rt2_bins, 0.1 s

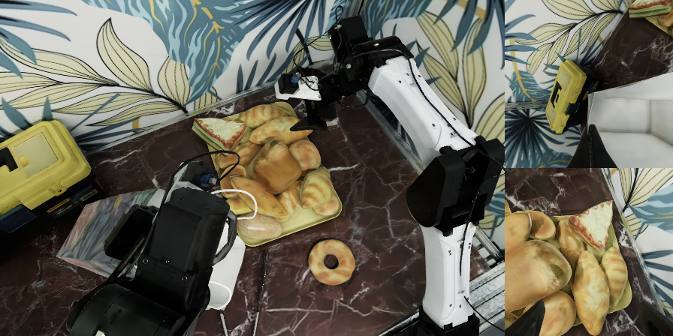R 533 -273 178, 37 56 -74, 92 -31 23, 88. L 367 81 334, 81 14 -57, -43 -52 -74, 2. Camera 159 1 774, 41 -19 -89, -43 -90 -1

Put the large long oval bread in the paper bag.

0 134 128 115 127 130 128 17 128 128 128 128 128 128 255
